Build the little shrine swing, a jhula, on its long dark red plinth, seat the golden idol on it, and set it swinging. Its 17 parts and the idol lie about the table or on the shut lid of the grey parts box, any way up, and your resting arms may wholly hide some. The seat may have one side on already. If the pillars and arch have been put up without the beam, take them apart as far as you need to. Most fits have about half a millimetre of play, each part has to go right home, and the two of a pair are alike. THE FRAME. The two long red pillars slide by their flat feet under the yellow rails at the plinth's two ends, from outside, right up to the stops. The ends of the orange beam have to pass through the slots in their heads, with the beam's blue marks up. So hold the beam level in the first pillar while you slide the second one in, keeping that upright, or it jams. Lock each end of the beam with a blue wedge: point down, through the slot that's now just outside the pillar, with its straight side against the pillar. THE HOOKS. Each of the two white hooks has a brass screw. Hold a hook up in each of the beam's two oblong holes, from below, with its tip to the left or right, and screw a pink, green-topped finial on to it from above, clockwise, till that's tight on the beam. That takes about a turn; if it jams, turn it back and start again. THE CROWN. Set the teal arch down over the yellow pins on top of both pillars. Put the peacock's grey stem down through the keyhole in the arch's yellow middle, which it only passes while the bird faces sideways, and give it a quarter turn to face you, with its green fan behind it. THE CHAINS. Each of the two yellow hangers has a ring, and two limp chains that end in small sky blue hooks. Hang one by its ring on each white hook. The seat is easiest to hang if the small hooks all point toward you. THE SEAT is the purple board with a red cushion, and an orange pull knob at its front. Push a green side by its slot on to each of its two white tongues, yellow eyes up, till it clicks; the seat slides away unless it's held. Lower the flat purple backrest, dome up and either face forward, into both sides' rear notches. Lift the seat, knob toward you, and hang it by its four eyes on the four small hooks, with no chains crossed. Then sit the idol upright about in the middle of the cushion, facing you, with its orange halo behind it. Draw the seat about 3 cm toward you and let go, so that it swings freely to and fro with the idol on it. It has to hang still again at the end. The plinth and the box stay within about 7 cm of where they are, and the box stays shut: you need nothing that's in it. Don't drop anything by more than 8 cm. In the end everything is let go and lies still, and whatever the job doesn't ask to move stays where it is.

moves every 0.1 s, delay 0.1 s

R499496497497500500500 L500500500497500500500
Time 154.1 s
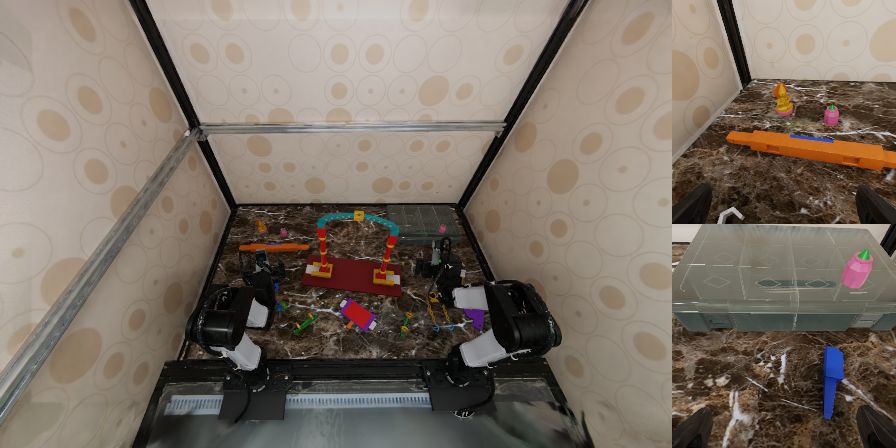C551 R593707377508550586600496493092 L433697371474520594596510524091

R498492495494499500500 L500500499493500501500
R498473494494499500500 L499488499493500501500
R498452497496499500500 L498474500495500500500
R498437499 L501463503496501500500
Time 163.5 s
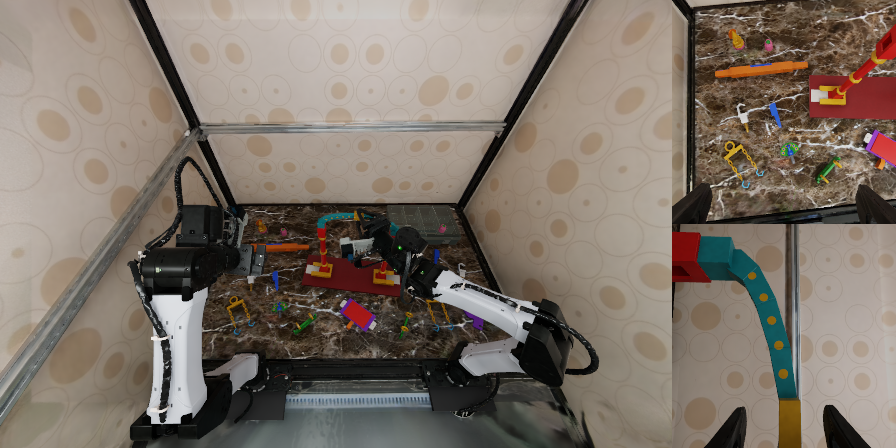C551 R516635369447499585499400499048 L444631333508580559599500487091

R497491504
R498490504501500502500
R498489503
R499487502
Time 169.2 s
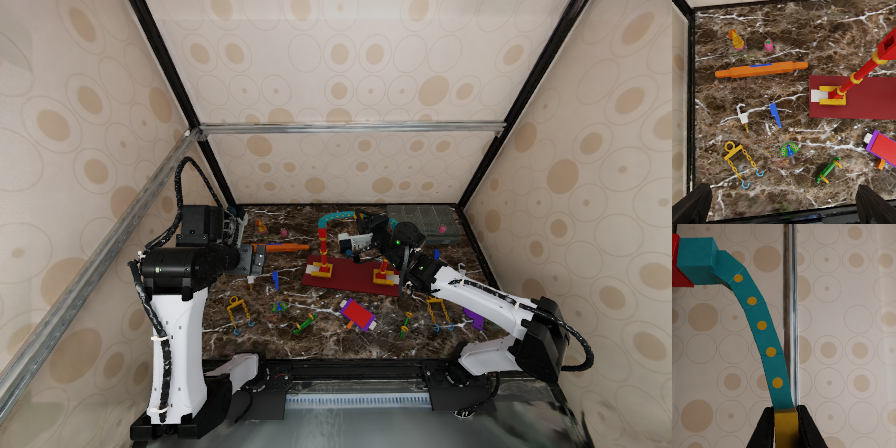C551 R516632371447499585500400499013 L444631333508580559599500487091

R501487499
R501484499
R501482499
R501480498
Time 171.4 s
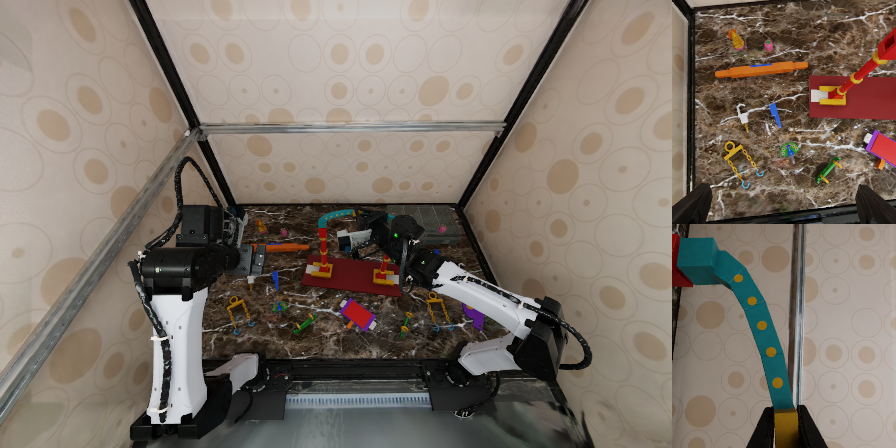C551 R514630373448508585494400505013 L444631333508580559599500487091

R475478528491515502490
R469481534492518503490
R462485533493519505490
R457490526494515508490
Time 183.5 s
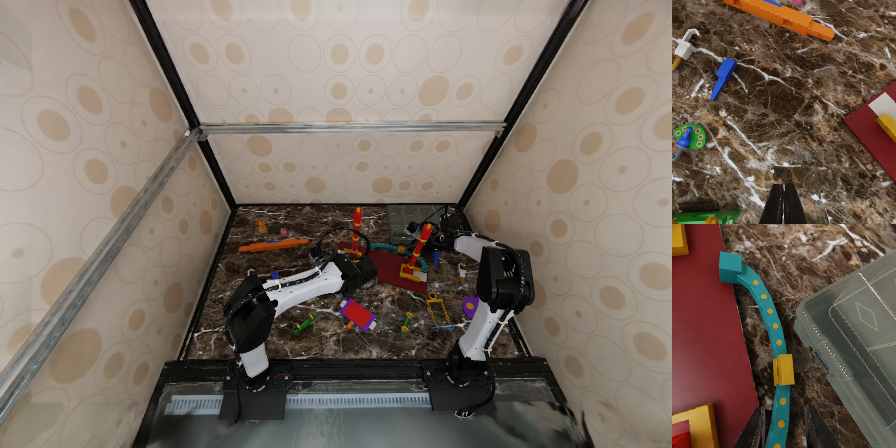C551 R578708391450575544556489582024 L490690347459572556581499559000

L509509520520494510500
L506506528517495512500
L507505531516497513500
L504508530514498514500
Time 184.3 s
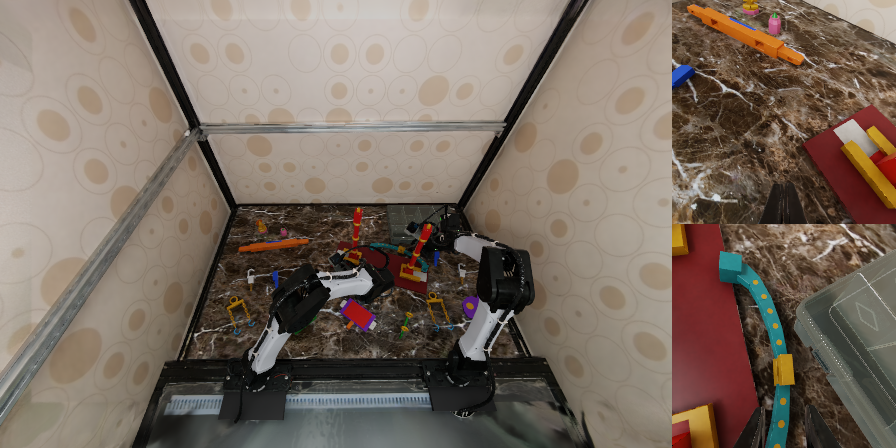C551 R578708391450575544556489582024 L501705363447548570577492564000

L501516524513500516500
L500511522513500515500
L500507521512500513500
L493507514507501512500
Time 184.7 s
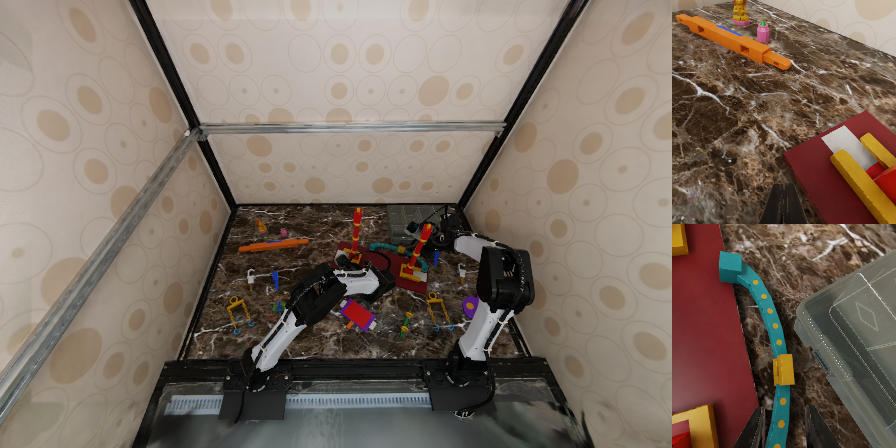C551 R578708391450575544556489582024 L503711369444539573576490564000

L487510506502501513500
L483509502500501513500
L480511499498502514500
L480507498497502514500
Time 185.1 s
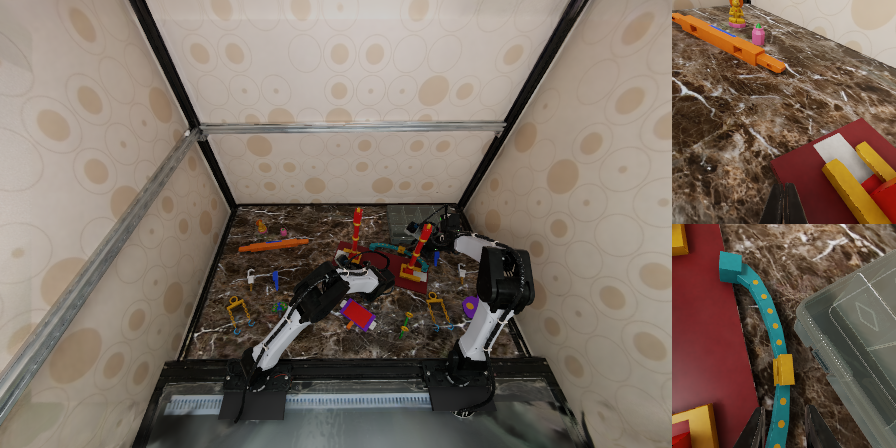C551 R578708391450575544556489582024 L502714371443536574576488564000

L483501499497502513500
L487494499498502512500
L488492498498502512500
L488492496498501512500
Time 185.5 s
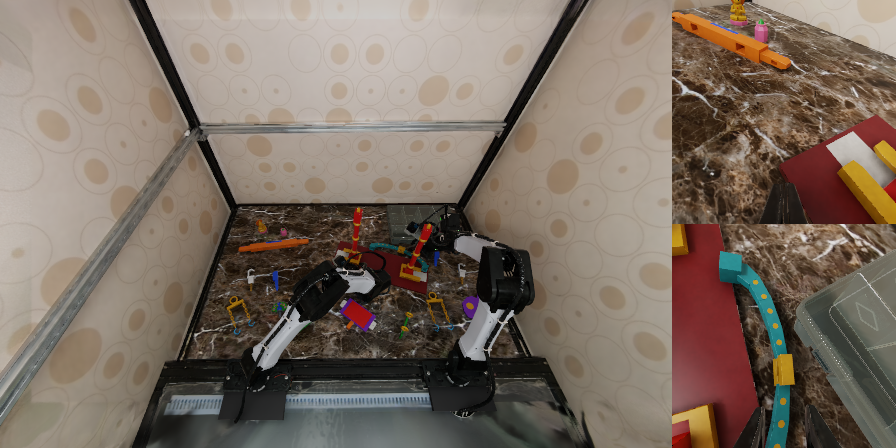C551 R578708391450575544556489582024 L500717372443536573576490564000

L489491496498501512500
L489491496498501512500
L489491497499501511500
L490491497499501510500
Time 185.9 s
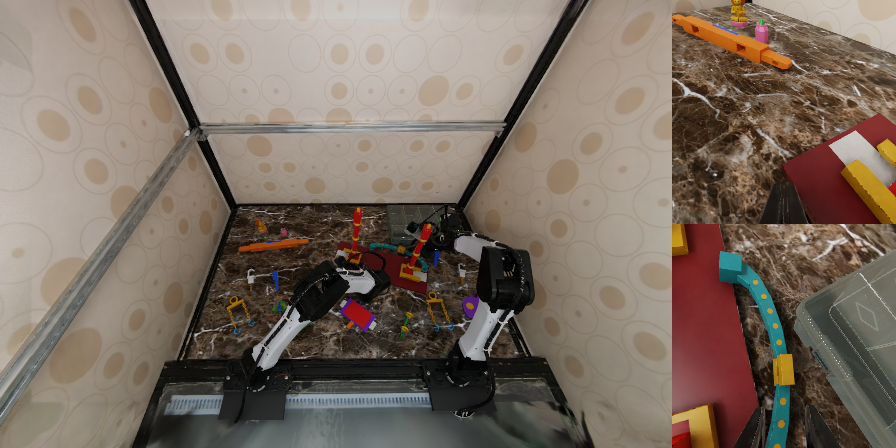C551 R578708391450575544556489582024 L499716372442536573576492564000

L491492497499501509500
L492494497499501508500
L494497498499501506500
L495499498499500504500
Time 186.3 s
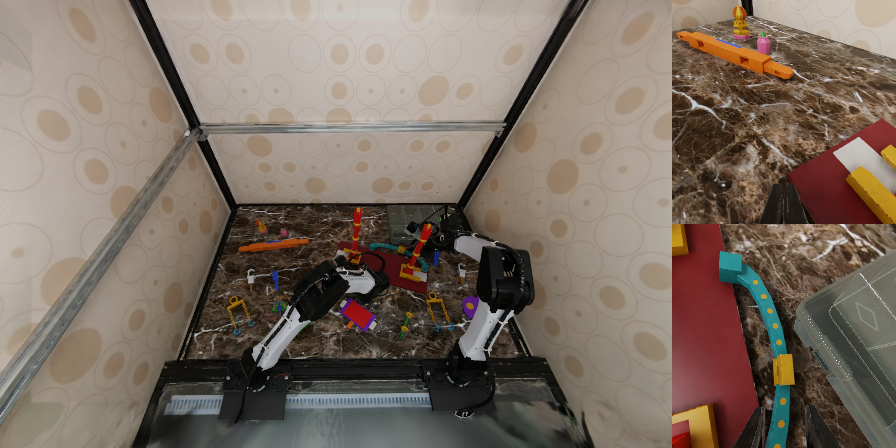C551 R578708391450575544556489582024 L498714371440531574577497563000

L497500499
hold
hold
hold
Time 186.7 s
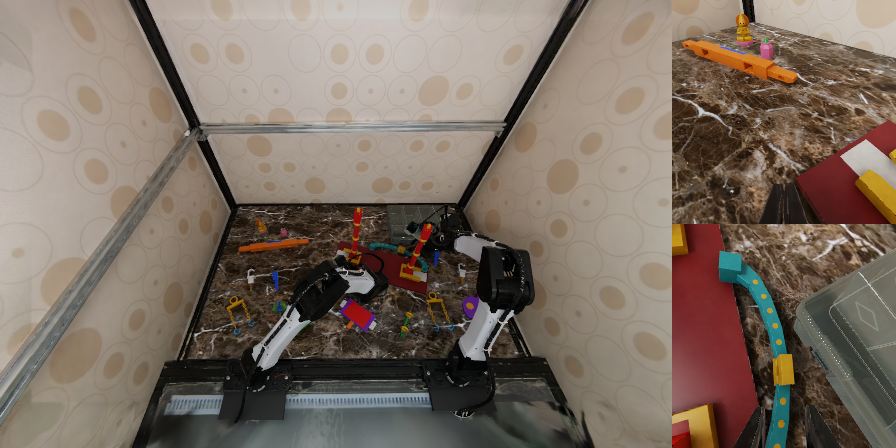C551 R578708391450575544556489582024 L497714371440531574577500563000

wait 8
L501498502501500497500
L500496504502500496500
L500496503502500496500
L496495503
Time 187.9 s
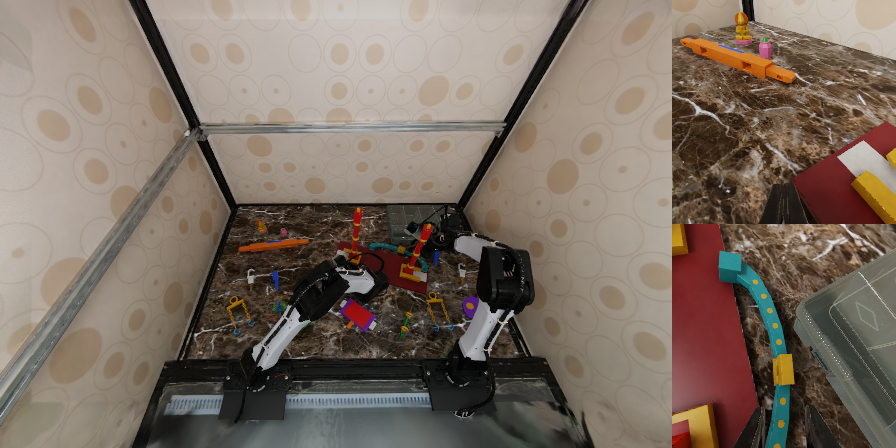C551 R578708391450575544556489582024 L497715372440531574577497564000

L493494502
L492493501
L492492502
L493492502
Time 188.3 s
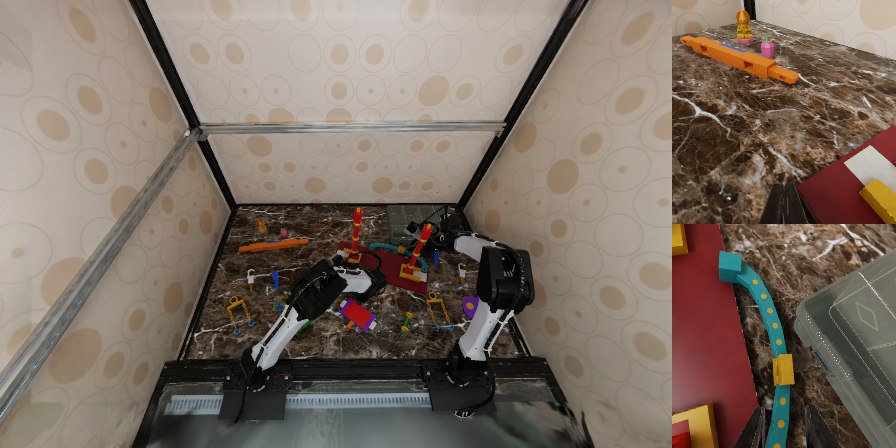C551 R578708391450575544556489582024 L495715372440531574577497564000

L494493502
L493493502
L493493503
L493493502
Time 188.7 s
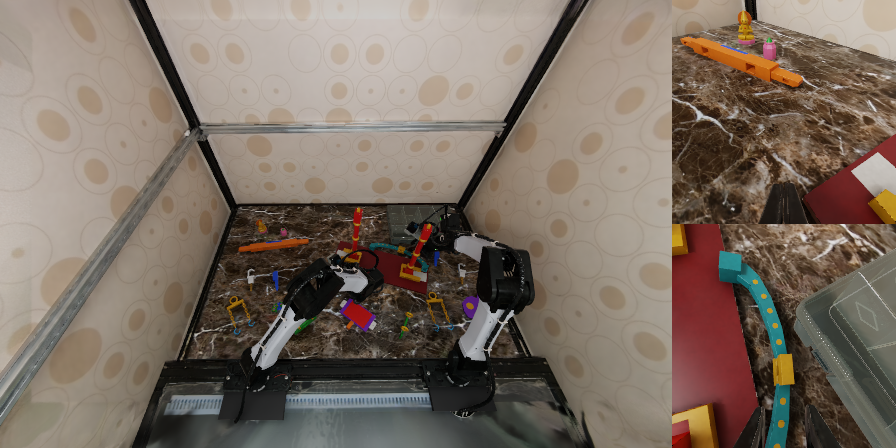C551 R578708391450575544556489582024 L492715373440531573577497564000

L493493502500501498500
L493495502499501497500
L494495502499501497500
L494495502499501497500
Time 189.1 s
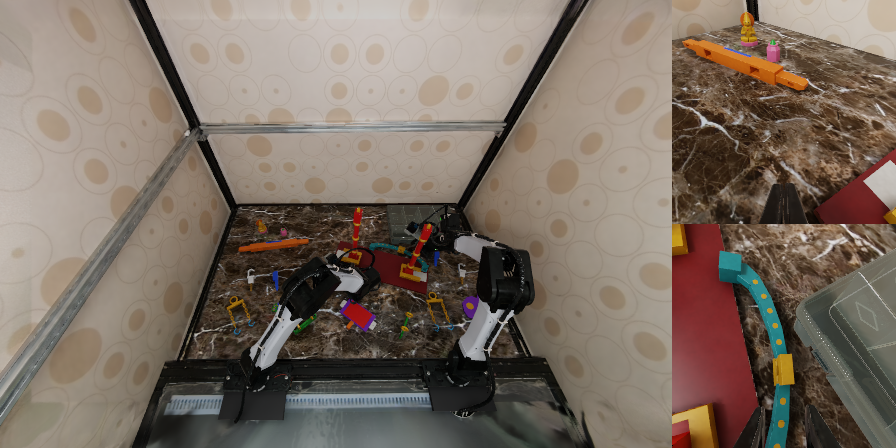C551 R578708391450575544556489582024 L489714374440531573577497564000

L494496502499501497500
L495497501499502497500
L494497502499501497500
L494496502499501497500
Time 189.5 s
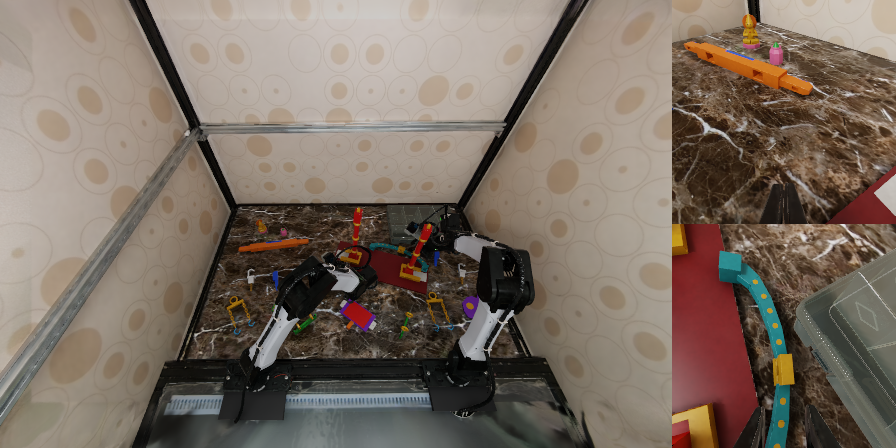C551 R578708391450575544556489582024 L487714374440531573577498564000

L495496502499501497500
L495497502499502497500
L495497502499502496500
L495497502499502496500
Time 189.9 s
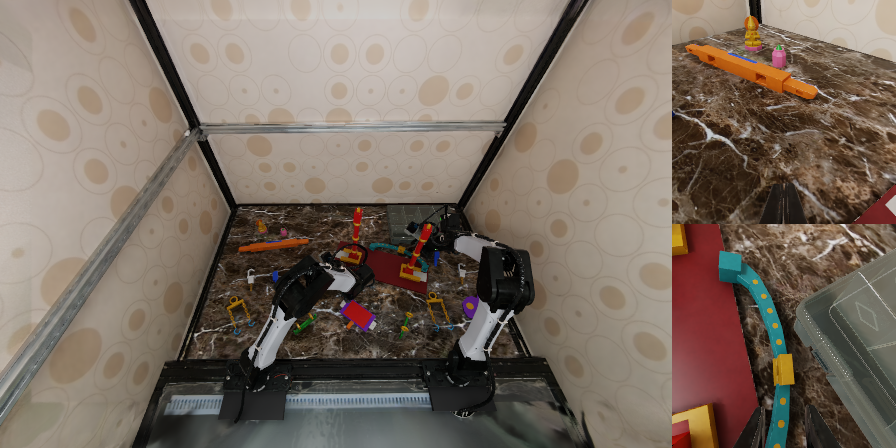C551 R578708391450575544556489582024 L484714375440531573577498564000

L496496503500501496500
L496496503500501496500
L496497502500502496500
L494497502499502497500
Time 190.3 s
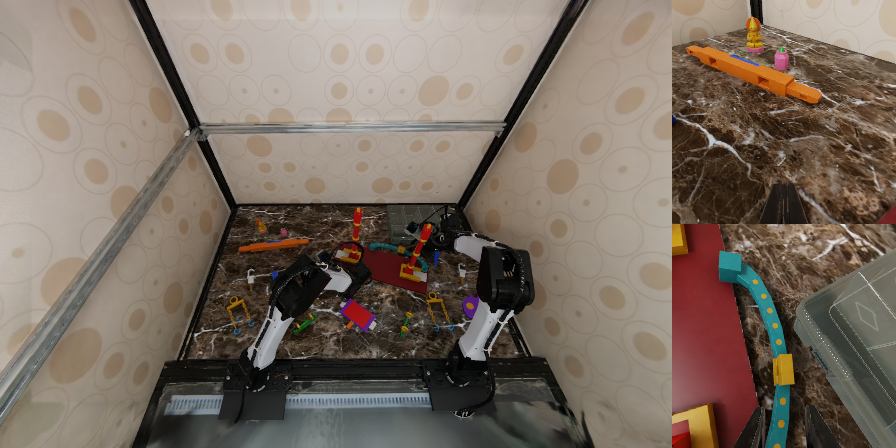C551 R578708391450575544556489582024 L482714375440531573577498564000

L495497503499502496500
L497496504500502496500
L496497503500502496500
L496497502499502496500
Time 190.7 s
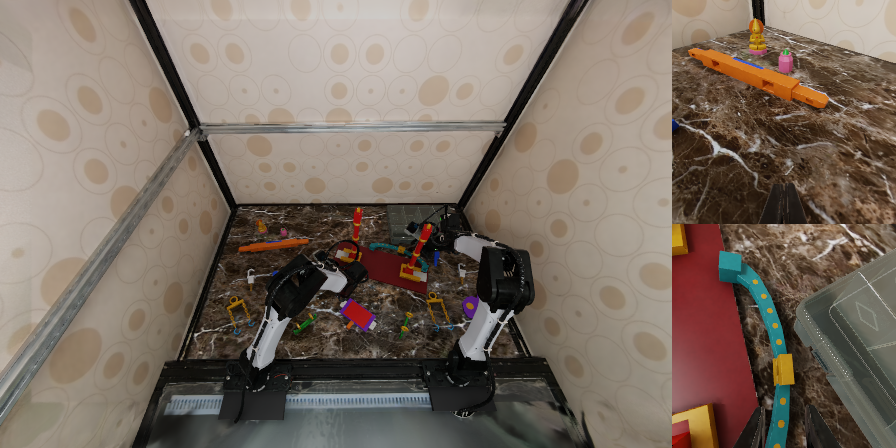C551 R578708391450575544556489582024 L479714376440531573577499564000

L496497502499501496500
L496497502499501496500
L497497501499502497500
L498498500499502497500
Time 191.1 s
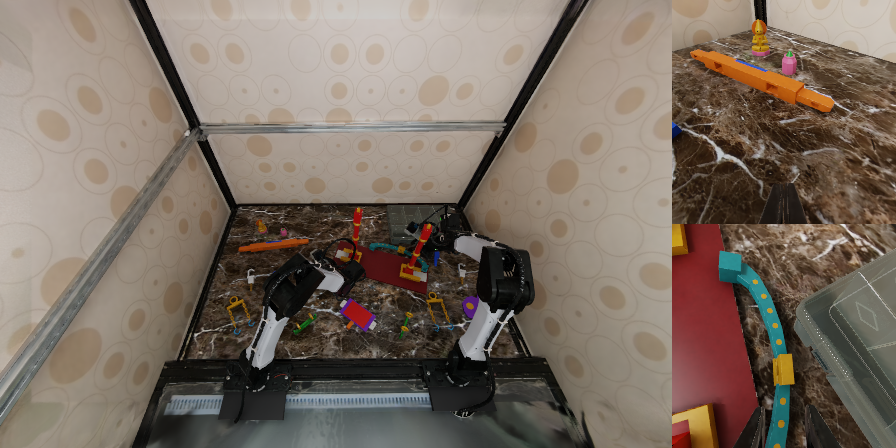C551 R578708391450575544556489582024 L477713376439532573576499564000

L500498500500502497500
L501499500500501497500
L500499499500501498500
hold
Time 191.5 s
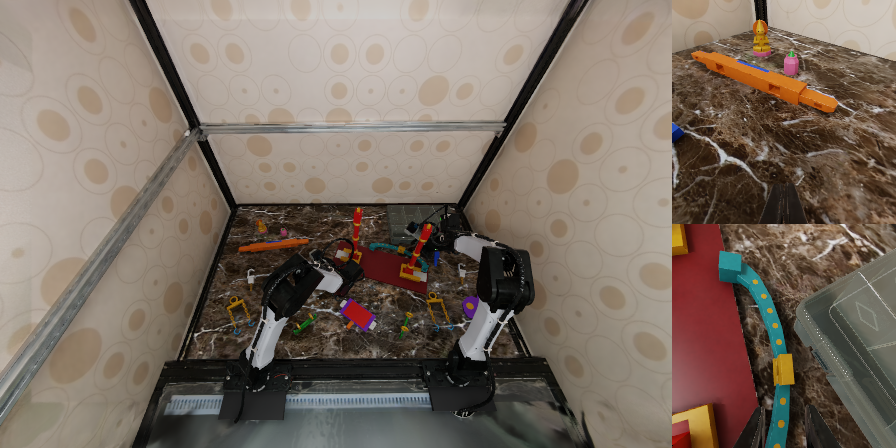C551 R578708391450575544556489582024 L476713376439532573577500564000

hold
hold
hold
hold
L502498501
